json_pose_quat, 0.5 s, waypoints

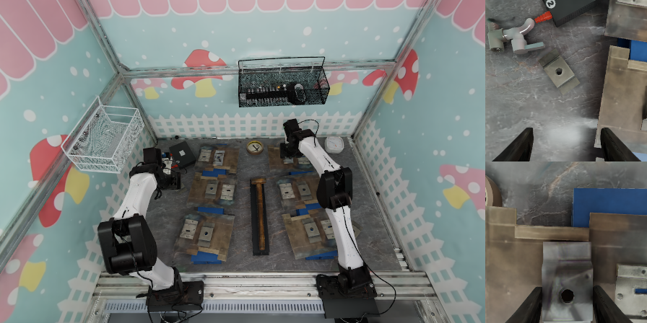R 572 -179 77, 41 1 -91, 2 -100 -1, 48. L 386 352 139, 41 0 -91, 1 -100 0, 67. Camera -94 45 906, 61 0 -80, -3 -100 -2
{"right": {"position": [0.572, -0.179, 0.077], "rotation": [0.005, -0.978, -0.007, -0.209], "gripper": 0.048}, "left": {"position": [0.386, 0.352, 0.139], "rotation": [0.001, 0.978, 0.004, 0.208], "gripper": 0.067}}

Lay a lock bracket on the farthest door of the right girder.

{"right": {"position": [0.569, -0.183, 0.069], "rotation": [-0.006, -0.979, 0.004, -0.203], "gripper": 0.043}, "left": {"position": [0.386, 0.351, 0.139], "rotation": [0.000, 0.978, 0.003, 0.209]}}
